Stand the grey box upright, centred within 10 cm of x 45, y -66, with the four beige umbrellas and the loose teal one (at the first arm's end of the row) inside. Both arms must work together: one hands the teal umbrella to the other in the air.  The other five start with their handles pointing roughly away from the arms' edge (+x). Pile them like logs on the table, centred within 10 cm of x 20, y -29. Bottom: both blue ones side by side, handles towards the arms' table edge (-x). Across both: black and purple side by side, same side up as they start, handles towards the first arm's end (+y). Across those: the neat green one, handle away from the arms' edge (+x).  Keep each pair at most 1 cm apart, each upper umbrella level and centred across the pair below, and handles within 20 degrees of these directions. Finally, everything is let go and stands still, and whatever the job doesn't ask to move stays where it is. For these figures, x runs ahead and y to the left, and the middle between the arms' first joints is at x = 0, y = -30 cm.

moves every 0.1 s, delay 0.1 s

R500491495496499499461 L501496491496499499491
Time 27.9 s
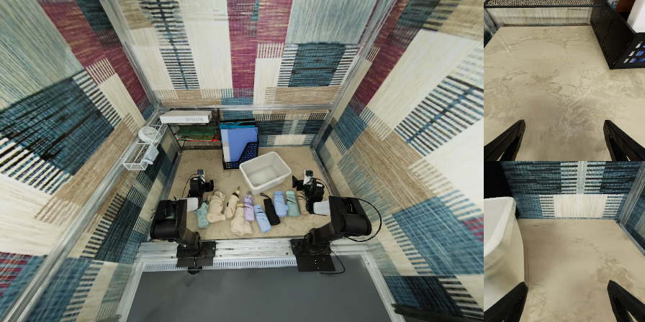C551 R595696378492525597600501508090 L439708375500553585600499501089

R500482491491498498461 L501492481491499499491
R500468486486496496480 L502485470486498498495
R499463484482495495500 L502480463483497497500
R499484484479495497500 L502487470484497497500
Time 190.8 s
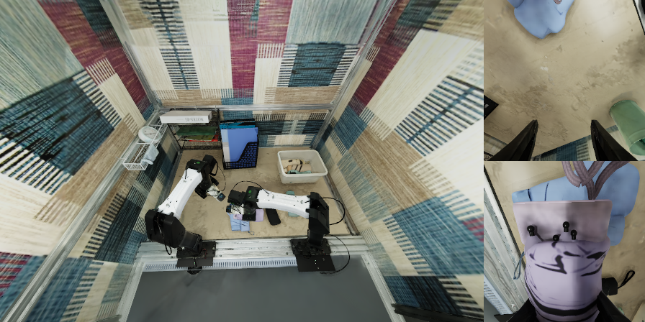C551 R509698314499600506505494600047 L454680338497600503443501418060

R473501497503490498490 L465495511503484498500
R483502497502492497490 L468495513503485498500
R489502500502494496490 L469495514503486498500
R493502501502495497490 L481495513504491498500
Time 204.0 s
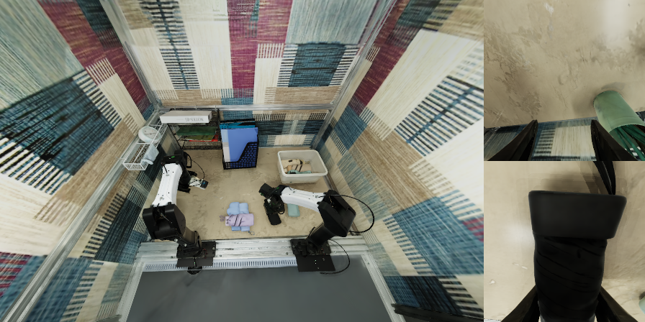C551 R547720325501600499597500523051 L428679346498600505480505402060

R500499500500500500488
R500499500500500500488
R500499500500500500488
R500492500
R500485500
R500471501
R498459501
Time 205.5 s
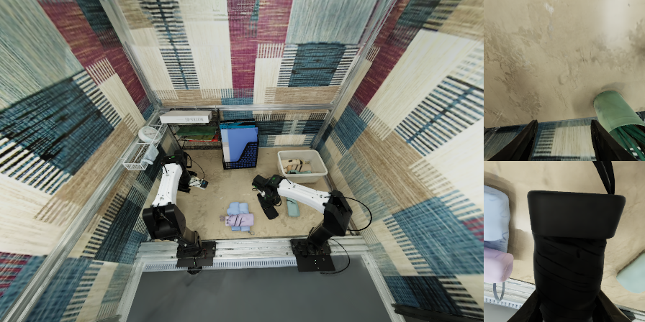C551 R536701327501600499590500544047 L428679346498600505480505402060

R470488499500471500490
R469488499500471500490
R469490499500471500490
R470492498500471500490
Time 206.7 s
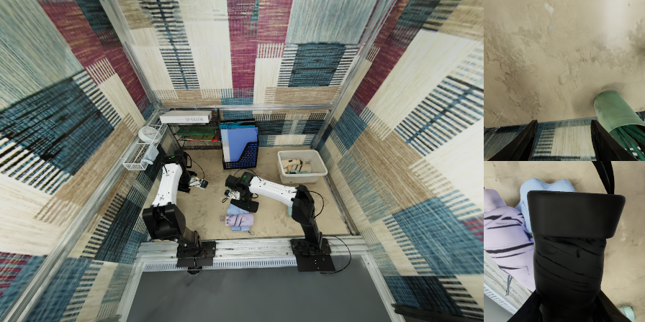C551 R505699328500600499529501596047 L428679346498600505480505402060

R480512496500478499490
R486517496500483499490
R492513496500488500490
R494513496501492501490
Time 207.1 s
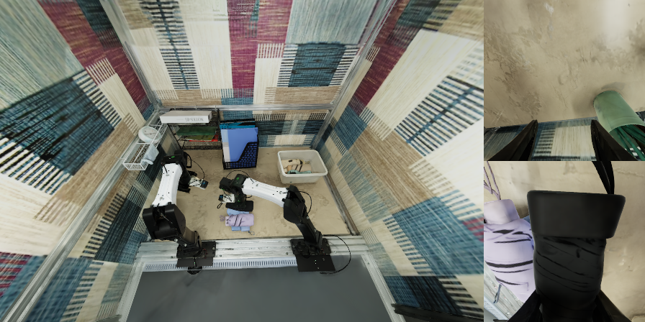C551 R499703328502600499510501600047 L428679346498600505480505402060

R496515495501495501490
R497516494500497500490
R496513495
R494508496501498502490
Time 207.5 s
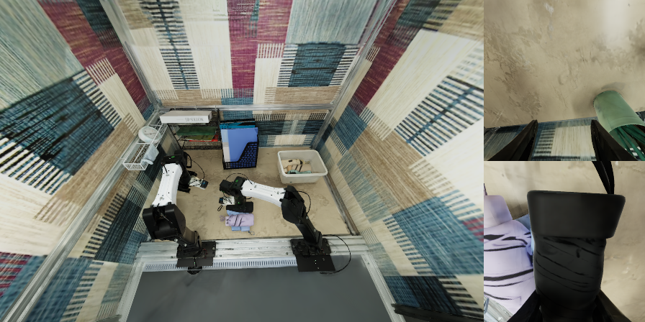C551 R499708328503600499506501600047 L428679346498600505480505402060

R496509495
R497509494
R496508493
R496506493
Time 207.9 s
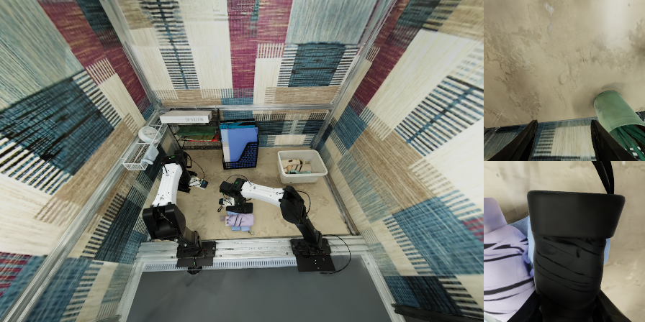C551 R499711327503600499506500600047 L428679346498600505480505402060

R496504494
R497503494
R498502494
R498501494
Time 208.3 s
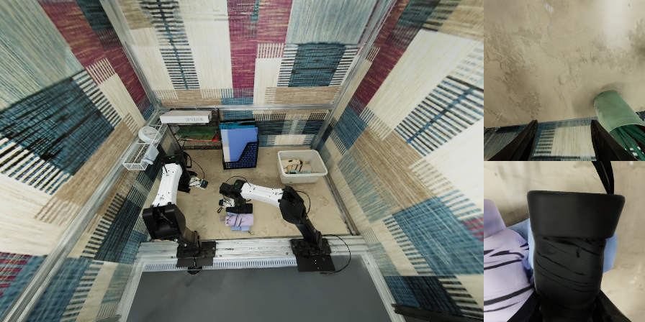C551 R498712327503600500505500600047 L428679346498600505480505402060

R498500494
R498499494
R498499494
R498499494
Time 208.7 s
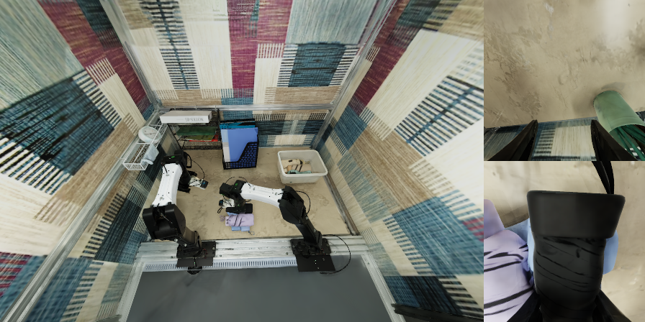C551 R498713327503600500505499600047 L428679346498600505480505402060

R498498495
R499498496
R499498497
R500498497
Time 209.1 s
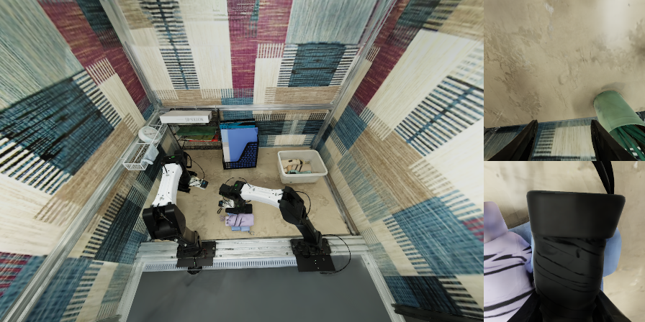C551 R498713326502600501504499600047 L428679346498600505480505402060

R500498498
R500498498
R500499498
R500498499
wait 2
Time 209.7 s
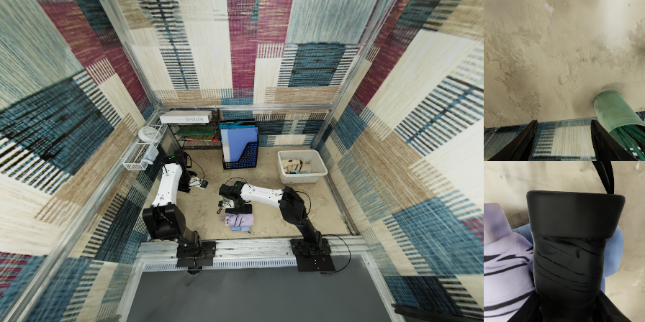C551 R498713326502600500504499600047 L428679346498600505480505402060

hold
R501499500500500500514
R501499500500500500513
R501499500500500500509
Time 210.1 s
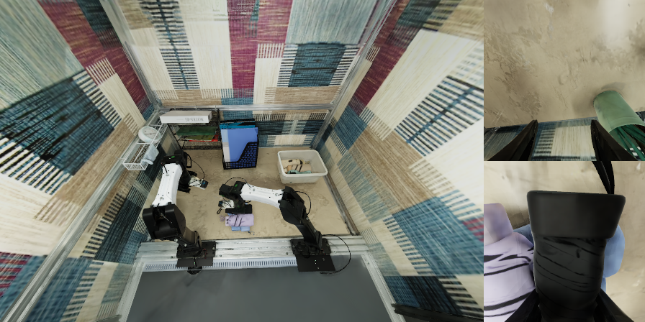C551 R498713325501600500504500600054 L428679346498600505480505402060

hold
R501499502
R501500502
R501497502492500500500
R501494502484500499500
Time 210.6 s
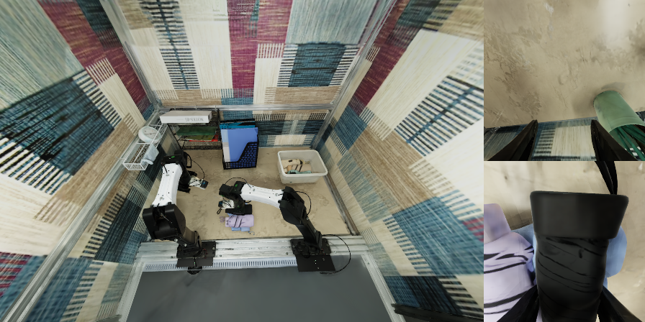C551 R498713325501600499504501600059 L428679346498600505480505402060

R500492502477500499500
R501499502473499498500
R506508498472497501500
R508510493473496505500
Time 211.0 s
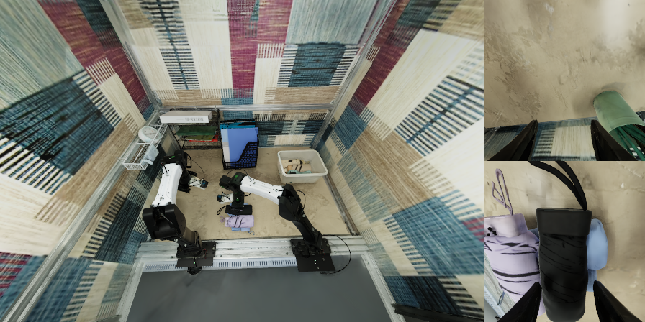C551 R495706327497598482505518598059 L428679346498600505480505402060

R506509488478496505500
R502508487483496504500
R501511484488497499500
R501513482490497496500
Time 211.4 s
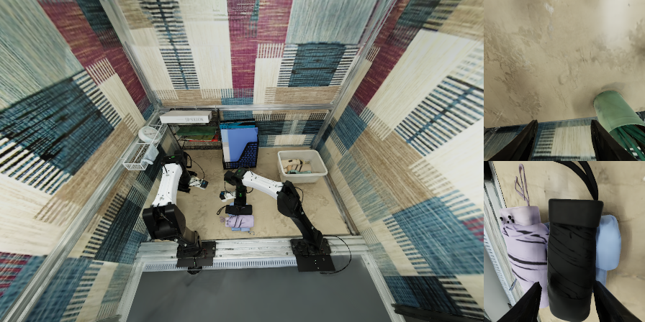C551 R497705325492593464503536593059 L428679346498600505480505402060

R501514486493498495500
R501514490494498495500
R501508499497499499500
R501502505499500502500
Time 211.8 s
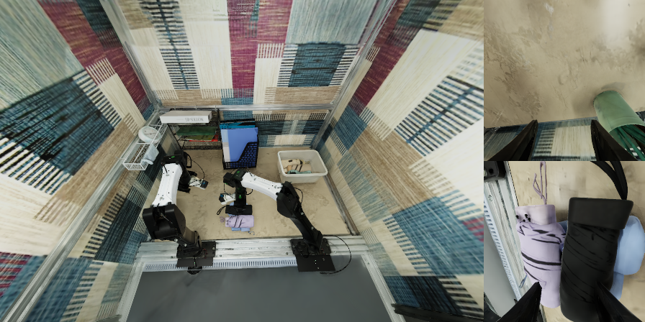C551 R497704321493591460501540592059 L428679346498600505480505402060

R501492509504500505500
R501483511508500507500
R500475512514500507500
R498472514520501505500
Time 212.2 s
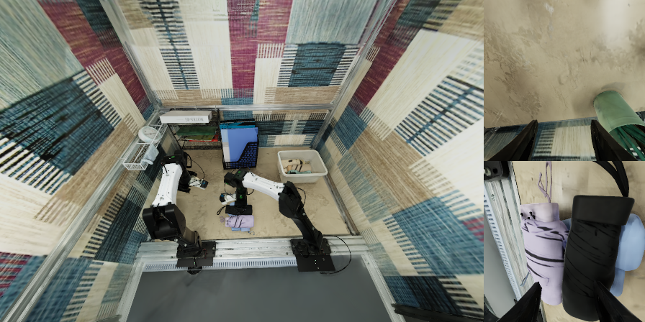C551 R498702321491592462500538593059 L428679346498600505480505402060

R497476513525503500500
R497481511527504496500
R502486510525507494500
R508488514523510494500
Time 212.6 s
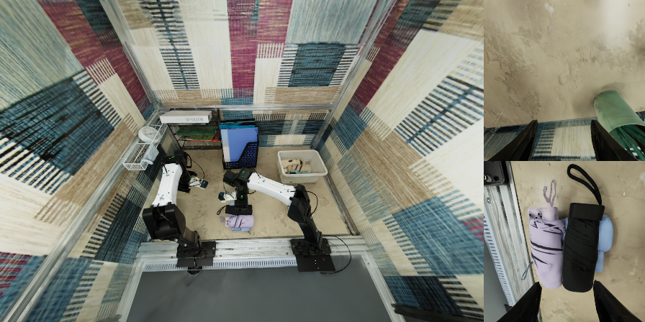C551 R497692322488598483499517598059 L428679346498600505480505402060

R520490518518516494500
R528492520513520495500
R535495520508525496500
R539497519504527497500
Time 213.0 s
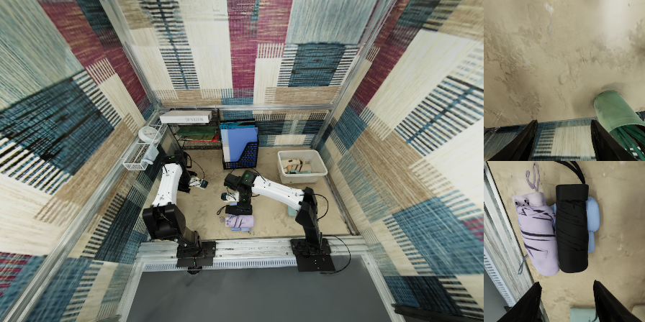C551 R504688322494600498512503599059 L428679346498600505480505402060

R541498521503529497500
R542498520502529497500
R541499518501529497500
R542499516501529497500
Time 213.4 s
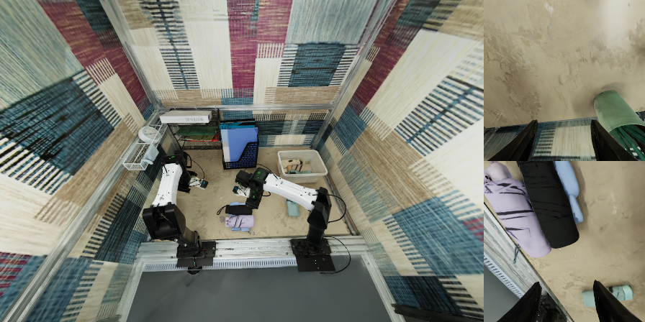C551 R519686326497600499538502592059 L428679346498600505480505402060

R543501515501529497500
R544502514501528496500
R545504513501528497500
R544506514501528497500
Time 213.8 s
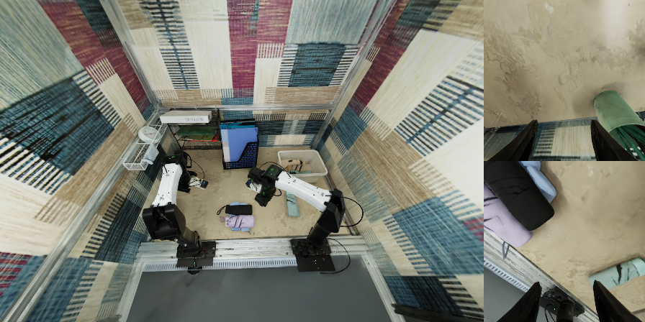C551 R533686328499600498563502578059 L428679346498600505480505402060

R530506512502520498500
R528507513502520499500
R531510514503521499500
R526509513502517499500
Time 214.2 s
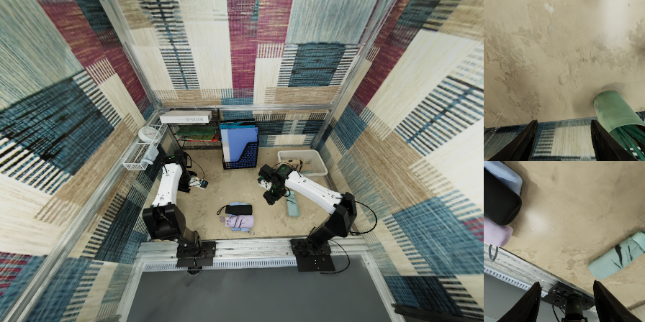C551 R545687330500600497579502561059 L428679346498600505480505402060

R529508515503519499500
R530508516504520499500
R525509513503516499500
R529508514503519499500
